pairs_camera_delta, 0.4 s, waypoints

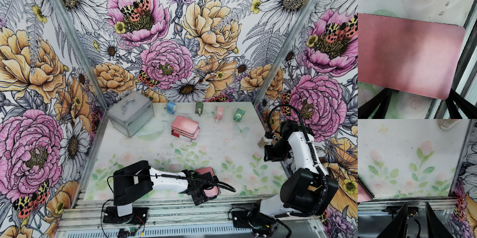R 455 204 800, -2 64 77, 100 3 1, 33. L 104 371 834, 28 46 84, 34 77 -54, 93. Camera 885, 2 -64 -76

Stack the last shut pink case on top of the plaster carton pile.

R: position x=+0 y=+0 z=+0 grip=-1 | L: position x=+12 y=-4 z=-6 rotation rx=+0.1 ry=+0.9 rz=-0.2 grip=-11
